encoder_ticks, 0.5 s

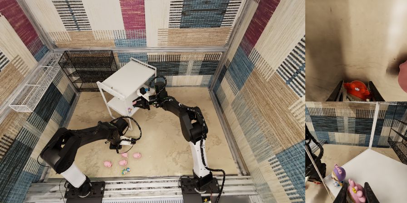R joints 23 124 93 4 -70 -27, 428 44 208, -8 99 -15, 100 9 2, 27. L joints -34 97 52 -41 -5 58, 243 160 15, 8 4 -100, -100 3 -8, 36. Camera -117 -60 898, 63 -1 -78, -3 -100 -1
2311,3464,3111,2099,1251,1739,27,1660,3154,2638,1584,1988,2708,36

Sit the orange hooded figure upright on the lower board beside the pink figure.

2311,3474,3099,2118,1249,1736,20,1660,3154,2638,1584,1988,2708,29
